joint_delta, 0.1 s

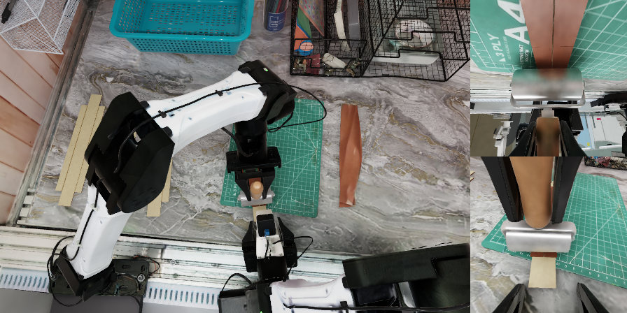R joints 98 110 43 -27 61 91, 109 -41 22, 87 8 -48, 12 -99 6, 52. L joints -48 131 106 -89 32 -48, 165 -20 78, -63 -8 -77, 12 -99 1, 23. Camera -1 -3 721, 36 4 -93, 2 -100 -4

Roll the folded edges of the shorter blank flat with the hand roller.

R505485510473529529501 L506501515489464522477
